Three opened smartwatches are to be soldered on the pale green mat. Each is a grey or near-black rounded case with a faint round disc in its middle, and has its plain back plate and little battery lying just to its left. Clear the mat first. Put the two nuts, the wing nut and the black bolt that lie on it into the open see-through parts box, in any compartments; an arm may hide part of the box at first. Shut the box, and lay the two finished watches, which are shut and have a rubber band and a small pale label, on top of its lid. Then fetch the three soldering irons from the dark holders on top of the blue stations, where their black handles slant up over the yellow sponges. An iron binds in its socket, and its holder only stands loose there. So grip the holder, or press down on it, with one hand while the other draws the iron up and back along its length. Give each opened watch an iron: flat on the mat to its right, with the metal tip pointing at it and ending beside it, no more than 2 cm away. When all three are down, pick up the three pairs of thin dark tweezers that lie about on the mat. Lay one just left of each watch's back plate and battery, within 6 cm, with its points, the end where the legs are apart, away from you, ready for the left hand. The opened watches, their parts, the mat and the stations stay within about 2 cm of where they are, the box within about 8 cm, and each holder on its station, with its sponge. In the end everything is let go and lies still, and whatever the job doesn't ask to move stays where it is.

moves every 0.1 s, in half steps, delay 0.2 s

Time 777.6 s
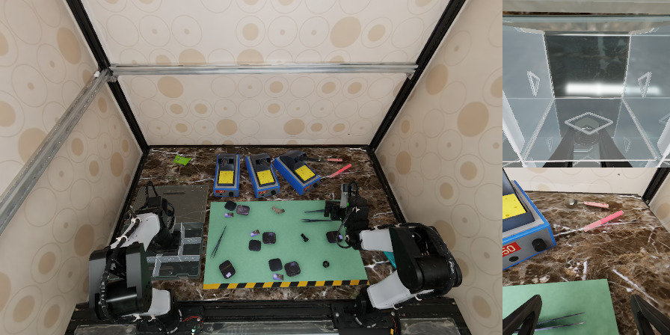C551 R589711379508550586600494494091 L427720330500600500600500505023

hold
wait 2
L501500498500500500514
L501500498500500500507
L501500498500500500506
hold
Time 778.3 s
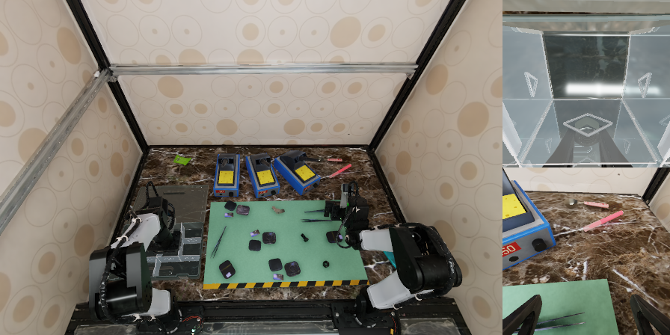C551 R589711379508550586600494494091 L427721330500600500600500505028

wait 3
L500480500
L500462500
L500416496498502499500
L500372496498504499500
L516366508503522499500
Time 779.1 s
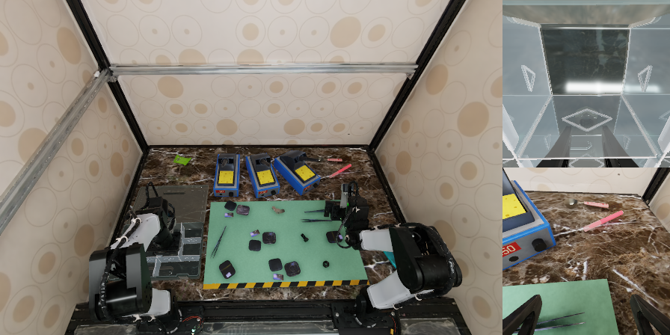C551 R589711379508550586600494494091 L427719329500600498600500505030

L533386508505540498500
L571428516503564497521
L596452529507576498521
L623470548511586500512
L638482560513586499500
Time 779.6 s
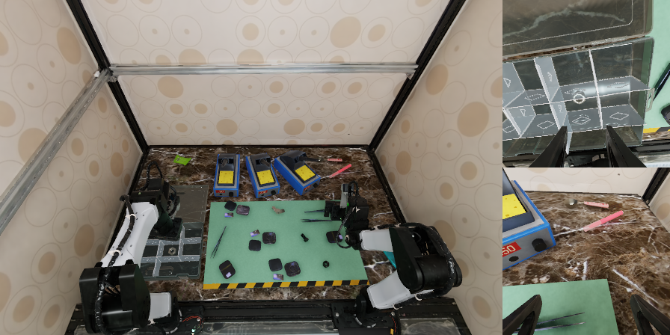C551 R589711379508550586600494494091 L434699334500600505599501484045

L643494568513586499500
L645498575516584497500
L645496580517582495500
L647496580519582494500
L648496578517584494500
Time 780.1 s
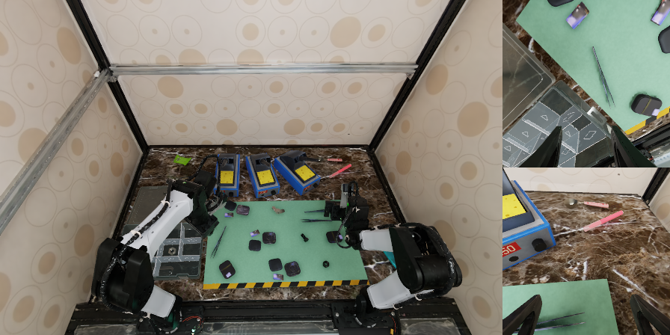C551 R589711379508550586600494494091 L462699343504600507573502432051

L649496575517586494500
L651496575517586494500
L654498574515588493500
L656504575518586492500
L656510573519584490500
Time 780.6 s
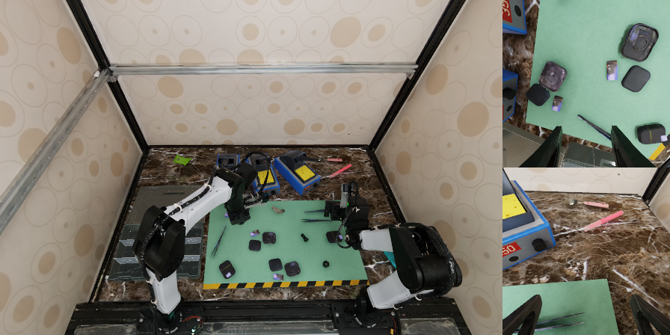C551 R589711379508550586600494494091 L492701356509599510528507404051

L637520562516574491500
L622526556516566491500
L584524538511548493500
L559518526509534493500
L535504515505522493500
